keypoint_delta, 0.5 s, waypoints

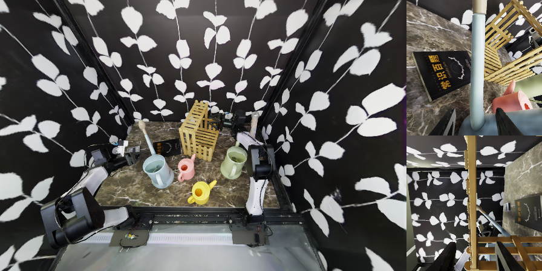R 51 529 570, -96 0 28, -1 100 -2, 49. L -374 639 379, 64 35 69, 70 -64 -33, 48. Camera 799, 1 77 64, 100 -1 0

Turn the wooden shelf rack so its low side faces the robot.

R432496518499497501500506503 L500500500503497498497503501
